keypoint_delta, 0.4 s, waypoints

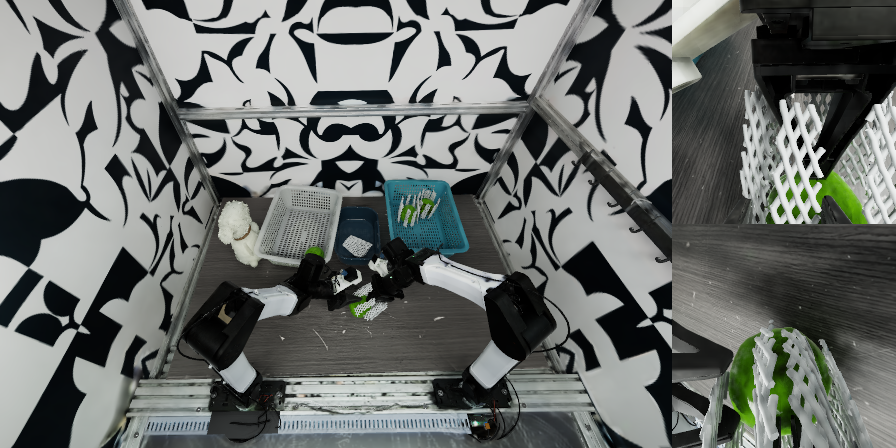R 105 830 373, -55 83 -9, 82 56 12, 8. L 60 818 387, 89 45 12, 14 -1 -99, 36. Camera 907, 0 78 63, 100 0 0

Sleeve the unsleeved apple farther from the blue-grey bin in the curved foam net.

R500500500504503501497498500 L501500500499499506500499495
